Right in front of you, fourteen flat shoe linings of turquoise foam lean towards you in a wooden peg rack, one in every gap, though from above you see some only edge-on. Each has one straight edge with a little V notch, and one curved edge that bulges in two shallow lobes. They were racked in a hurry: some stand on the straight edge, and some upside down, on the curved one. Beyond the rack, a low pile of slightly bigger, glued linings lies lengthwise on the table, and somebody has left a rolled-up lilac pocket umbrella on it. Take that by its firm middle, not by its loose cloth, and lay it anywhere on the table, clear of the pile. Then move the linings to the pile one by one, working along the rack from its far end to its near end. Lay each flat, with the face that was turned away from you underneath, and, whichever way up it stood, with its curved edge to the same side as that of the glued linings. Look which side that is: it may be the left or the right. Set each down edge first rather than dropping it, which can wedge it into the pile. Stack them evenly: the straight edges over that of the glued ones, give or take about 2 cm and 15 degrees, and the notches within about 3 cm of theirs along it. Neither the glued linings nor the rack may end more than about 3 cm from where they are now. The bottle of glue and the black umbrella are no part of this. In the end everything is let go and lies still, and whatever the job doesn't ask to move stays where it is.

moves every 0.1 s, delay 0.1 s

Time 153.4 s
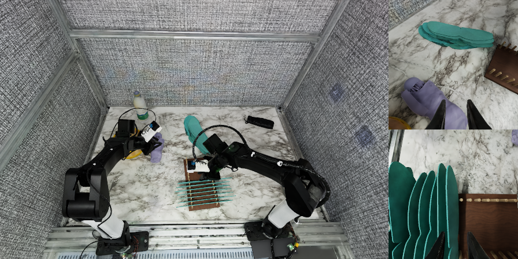C553 R512700338450586494488499599028 L463690378563562547561499421025

R503500497
R502501498
hold
hold
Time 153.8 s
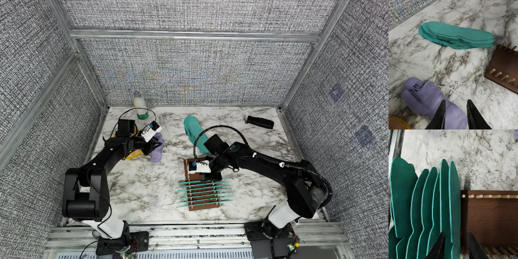C553 R513701337451587494488500599028 L463690378563562547561499421025

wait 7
R499510502
R499520503
R498528504
R497531506
